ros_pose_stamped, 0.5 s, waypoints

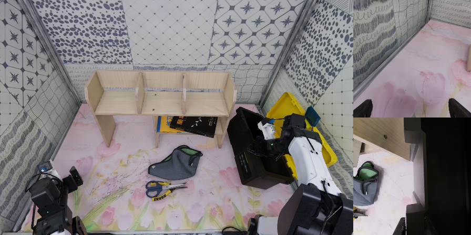R 293 -340 167, 45 33 -83, -1 -93 -37, 17. L 212 418 118, 82 43 -38, 47 -88 1, 88. Camera -117 -17 799, 68 -2 -73, -2 -100 1
right_pose: {position: {x: 0.2928, y: -0.3397, z: 0.1670}, orientation: {x: -0.956, y: 0.051, z: -0.225, w: 0.183}}
right_gripper: {position: 0.0170}
left_pose: {position: {x: 0.2125, y: 0.4176, z: 0.1185}, orientation: {x: -0.807, y: -0.204, z: -0.539, w: 0.131}}
left_gripper: {position: 0.0884}

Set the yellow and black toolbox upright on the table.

right_pose: {position: {x: 0.2978, y: -0.3156, z: 0.1292}, orientation: {x: -0.970, y: 0.032, z: -0.239, w: 0.005}}
right_gripper: {position: 0.0020}
left_pose: {position: {x: 0.2125, y: 0.4175, z: 0.1184}, orientation: {x: -0.807, y: -0.204, z: -0.539, w: 0.131}}
